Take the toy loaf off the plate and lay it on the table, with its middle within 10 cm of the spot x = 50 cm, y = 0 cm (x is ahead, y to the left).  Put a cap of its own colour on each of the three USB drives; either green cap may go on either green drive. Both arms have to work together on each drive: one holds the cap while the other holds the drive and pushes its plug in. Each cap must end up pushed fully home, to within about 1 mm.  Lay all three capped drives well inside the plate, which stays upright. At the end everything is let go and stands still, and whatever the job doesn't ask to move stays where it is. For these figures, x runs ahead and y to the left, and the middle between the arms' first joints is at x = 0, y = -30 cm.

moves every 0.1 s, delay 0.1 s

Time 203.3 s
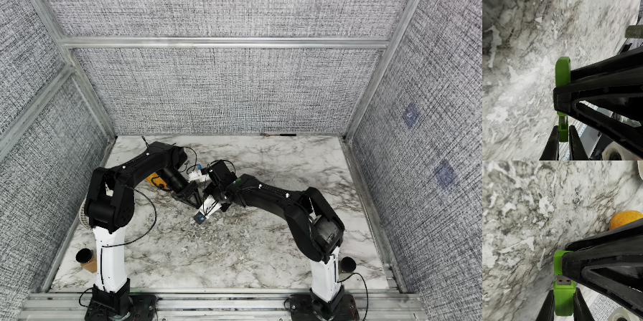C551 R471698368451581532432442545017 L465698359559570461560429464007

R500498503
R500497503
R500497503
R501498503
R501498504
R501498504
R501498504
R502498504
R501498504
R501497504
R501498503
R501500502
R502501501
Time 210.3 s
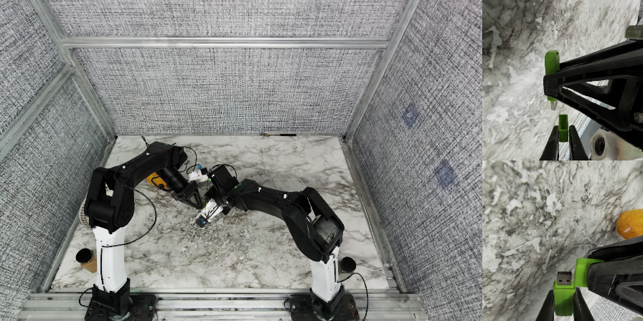C551 R472704368452581534432441544017 L465698359560570461560429464007

R490474504508499512490
R490473505506499510490
R493478502504499508490
R496482501503499507490
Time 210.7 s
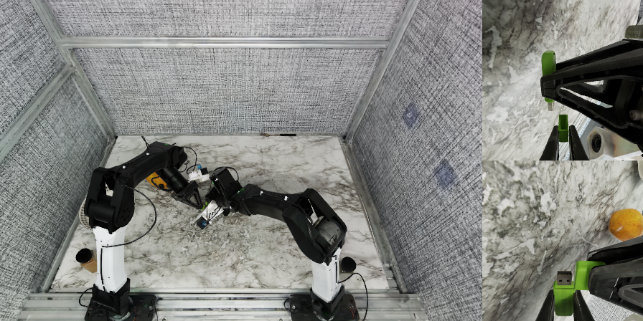C551 R471703368447576538436435540017 L465698359560570461560429464007

R497483500503499506490
R497483500503500506490
R498484499502500505490
R498487499502500505490
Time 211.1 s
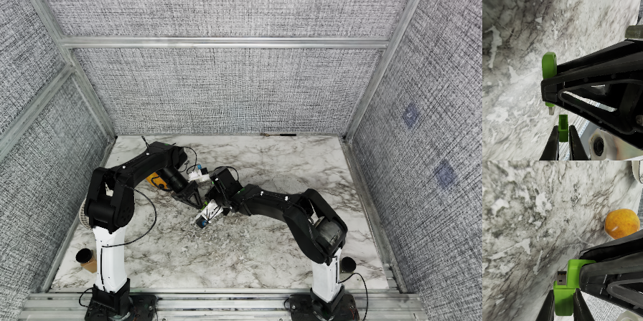C551 R470702369446575538436434539017 L465698359560570461560429464007

R499492500501500503490
hold
R501502499
R501503499
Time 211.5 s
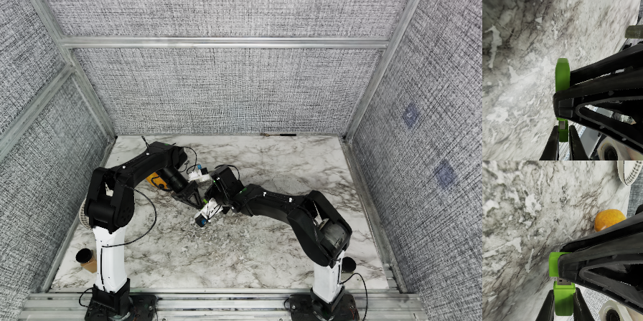C551 R470698368442571540439430537017 L465698359560570461560429464007

R501503500
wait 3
R501500501499500500490
R502499502
R501499500
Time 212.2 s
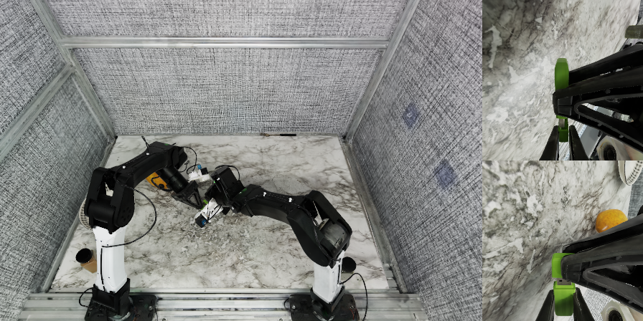C551 R470698368442572539439430538017 L465698359560570461560429464007

R500499499
R498500497
R498500496
R499500497
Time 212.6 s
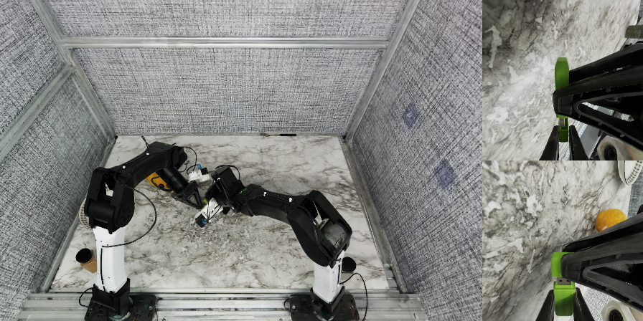C551 R470698368442572539440430538017 L465698359560570461560429464007

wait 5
R501500499
R502500501499501500490
R500500499
R499500497499500500490
R498499496
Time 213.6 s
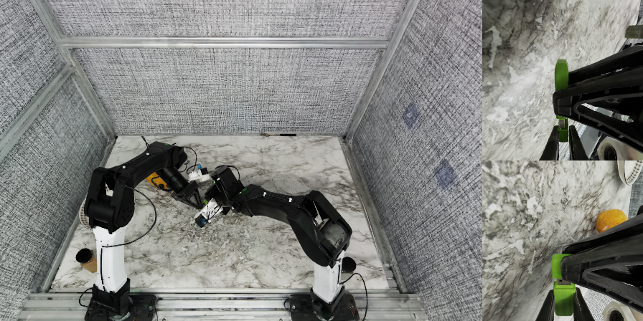C551 R470698368442572539440430539017 L465698359560570461560429464007

R497499496
R498499496
R498500497
R499500498
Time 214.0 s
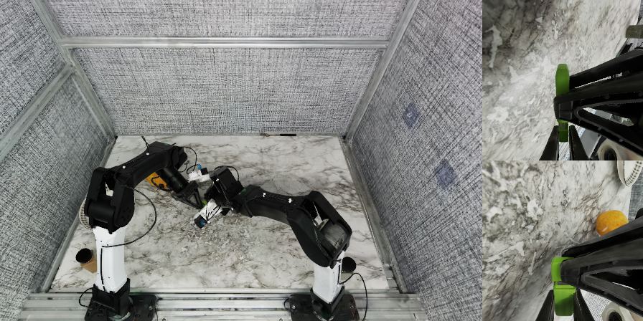C551 R469698367442572539440430539017 L464698359559570461561429464007

R499500498
R499500498
R499500498
hold
R499500498
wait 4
R496500494499498501490 L501499502501500499494
R493500490498497501490 L502499504503500499494
R489501483497495502490 L504499509505500497494
R485501477496493502490 L506498513508499496494
R481501470495490503490 L508498518510499494494
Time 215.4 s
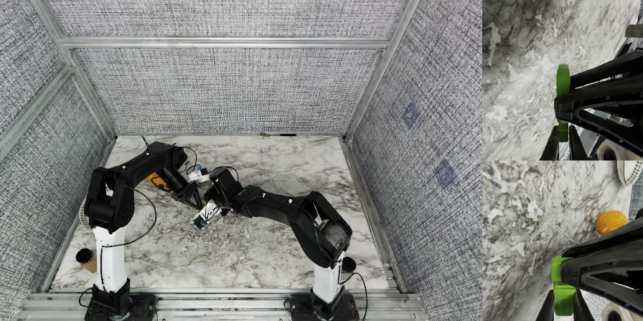C551 R469698367443572539440431540017 L464698359559570460561429465007

R479502465493488504490 L510497521512499493494
R478501465493488504490 L511496523513499492494
R476501462492486505490 L512496527515499491494
R474501459492485505490 L513495530517499490494
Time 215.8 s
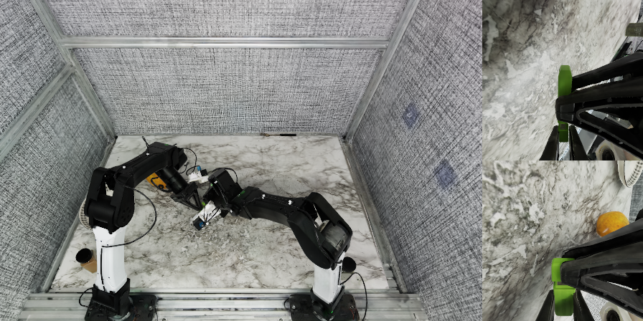C551 R469698365443572540440431540017 L464698358559570459561429466007

R473501457491484505490 L514495531518499490494
R473502455491483505490 L515494533519499489494
R473501456491483506490 L515494534519499489494
R472501454490483506490 L516493536520499489494
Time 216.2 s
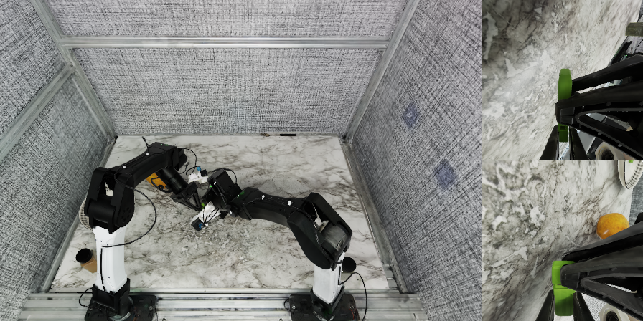C551 R468698365443572539440431540017 L464698357559570459561429466007

R471501452490482506490 L517492537521499488494
R470501449489481506490 L518492539522499487494
R470501449489481506490 L518492539522499487494
R470500450489481506490 L518492539522499487494
R470501450489481506490 L518492539522499487494
R470501450489481506490 L518492539522499487494
R470501450489481506490 L518492539522499487494
R471501451489481506490 L518492539522499487494
R471500451489481506490 L518492539522499487494
R471501451489481506490 L518492539522499487494
R471501451489481506490 L518492539522498487494
R471501451489481506490 L518492539522498487494
R471501451489481506490 L518492539522498487494
R471500452490481507490 L518491540523498488494
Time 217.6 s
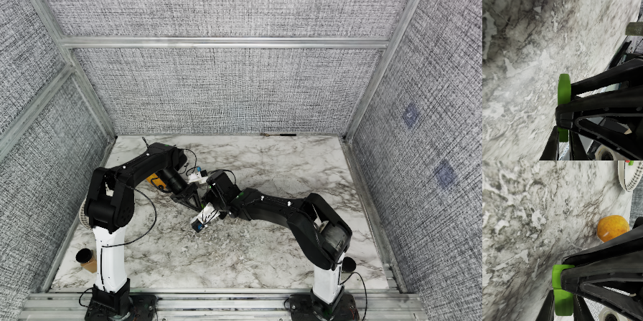C551 R468699364443573538439431540017 L464698357559569458561428467007

R471500453490482507490 L518491540523499488494
R471500453490481507490 L518491540523499488494
R472499453490481506490 L517491540523499488494
R472500453490481506490 L518491540522498488494
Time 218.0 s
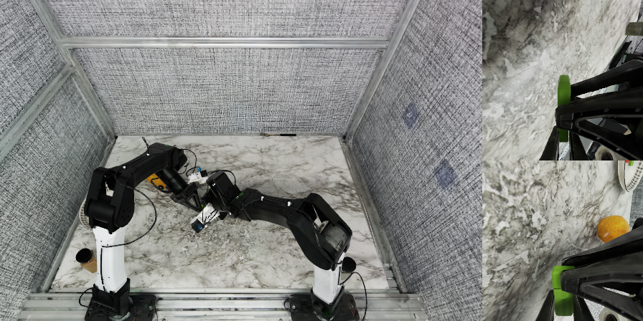C551 R468699363443573538440431540017 L464698357559569458561428466007

R472499453490481507490 L518491540522498488494
R472500453489481508490 L518491540522498488494
R472500453489481508490 L517491540522498488494
R472500452489481509490 L517491539522498488494
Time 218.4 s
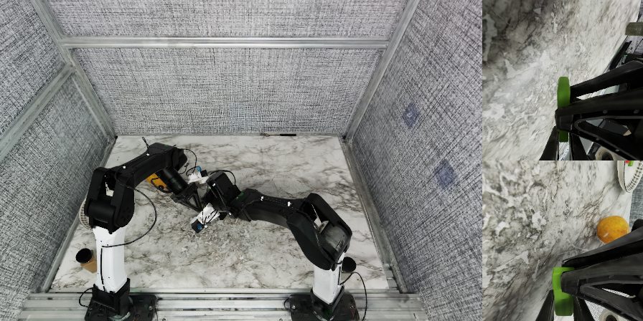C551 R468699363443573538440431540017 L464698357559569459561428466007

R472500452488480509490 L517490539522498488494
R472500452488480509490 L517490539522498488494
R472500452488480508490 L517490539522498488494
R471500452488480508490 L517490539522498488494
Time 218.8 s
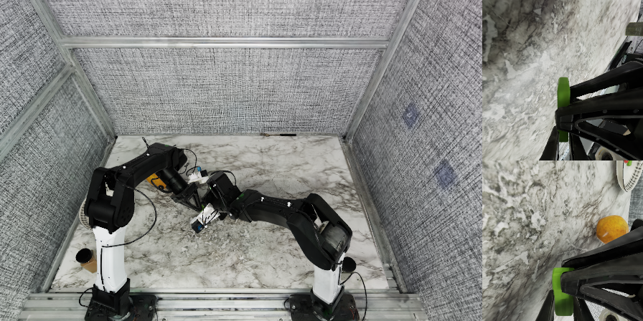C551 R468699363442572539440430540017 L464698357559569459561428466007

R472500452488480508490 L517490539522498488494
R472500452488480508490 L517490539522498488494
R472500452488480508490 L517490539522498488494
R472500452488480508490 L517490539522498488494
R471500452488480508490 L517490539522498488494
R471500452488480508490 L517490539522498488494
R472500452488480508490 L517490539522498488494
R472500452488480508490 L517490539522498488494
R479500466491484507490 L513492531517499491494
R486499479493488506490 L510494523513499494494
R487499482494489506490 L509495521512499495494
R493499492497494504490 L505496513507499497494
R499498503500499502490 L501497505502500500494
R498498502 L501497505
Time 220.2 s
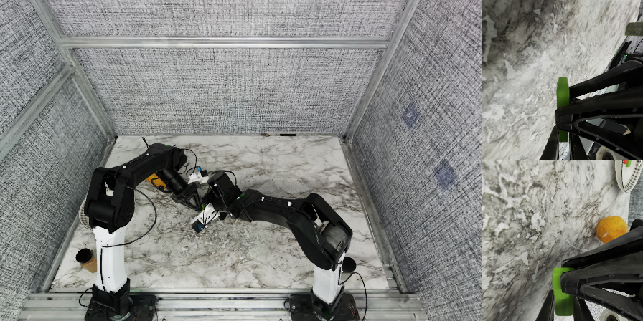C551 R468699363442572538441430541017 L464698357559569459561428466007

R498498502 L501497507503500500494
R504493498500498502517 L501497507503500500494
R509487495500498502517 L501497507503500500494
R523483493500498502515 L501498507503500500494
R533481496 L501499505
R535486498 L500500503
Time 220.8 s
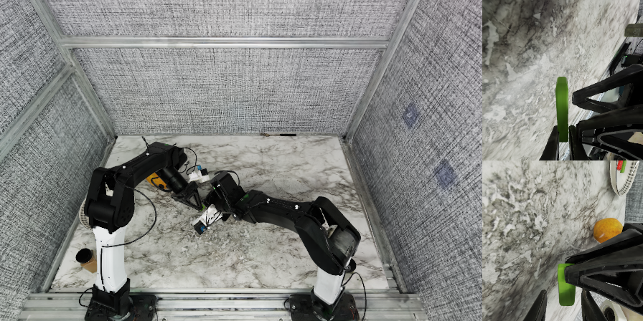C551 R471695360439571537442429540033 L464698359559570460560428464007

R540493503 L488501501503500505494
R543499503 L477501501505500509494
R542503502 L470501500507500511494
R537502502 L460499499509500514494
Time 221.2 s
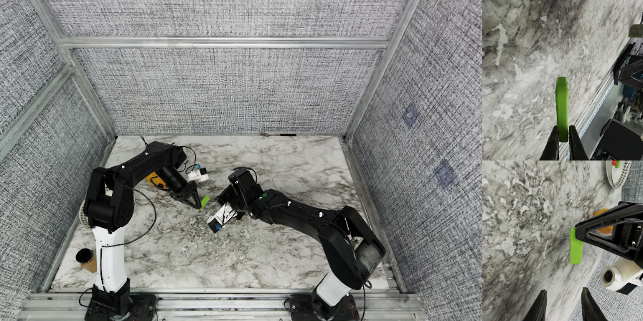C551 R483690360439569538443428540033 L462698360557573462563431463007

R530501502 L453499496511501517494
R523502501500497499500 L455500496510502516494
R515503501 L453502496511502518494
R508504501 L451503497511503519494
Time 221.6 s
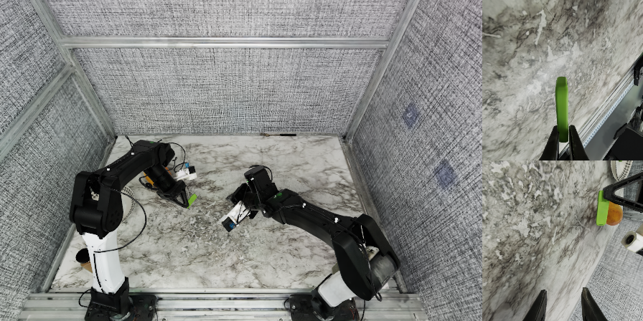C551 R491689360439569538443428540033 L452697360549581469570442459007

R505504501 L454503496510503518494
R505505502 L452502497511503518494
R505504503 L450503497511503519494
R505504503 L454503497510503518494
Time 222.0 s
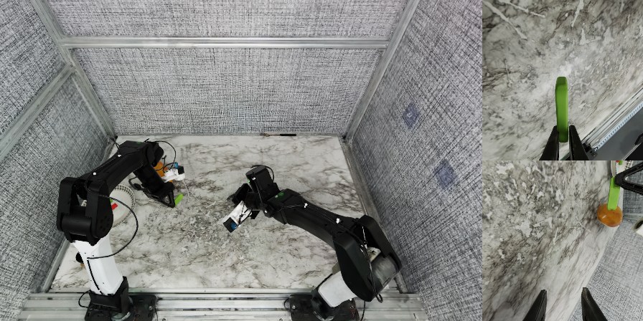C551 R492689360438569536443428539033 L438698361535591479578459453007

R504504503 L452502498511502518494
R503503502 L450502499511503519494
R501503501 L453502498510502518494
R500503500 L451501499511503519494
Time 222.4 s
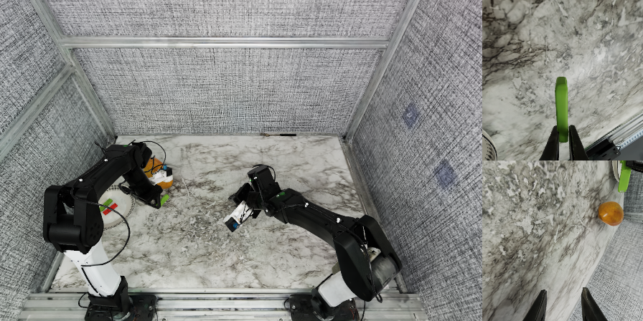C551 R493690360438570537442428539033 L426698360522597487583474450007

R500503500 L450502499511503520494
R500503500 L454502499510503519494
R500502500 L452502501511502519494
R500502500 L450504502511502520494
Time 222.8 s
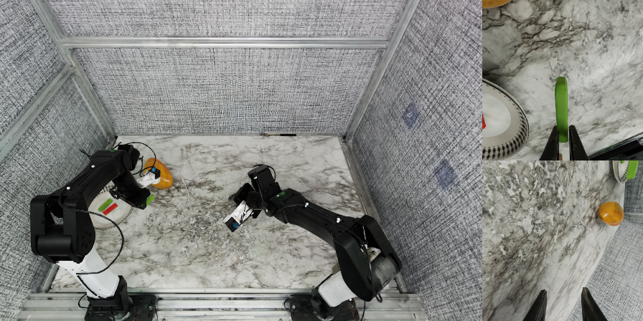C551 R494690360438570537442428539033 L411698360505600497585494448007

R500502500 L453504501510502519494
R500502500 L452505502511502520494
L451505503512503520494
L454505503512502519494
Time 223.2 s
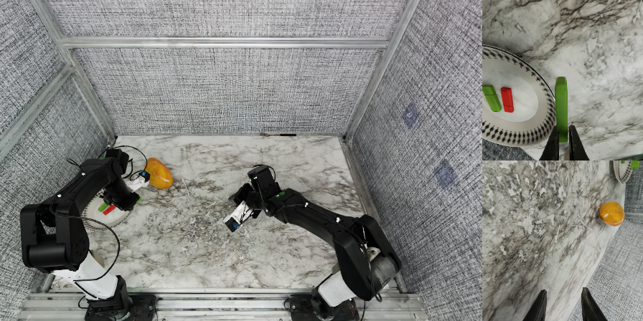C551 R494690360439570536442429539033 L399700360490599506584511448007

L455505505512502519494
L459504507511502518494
L463504507511502517494
L467502506510501515494
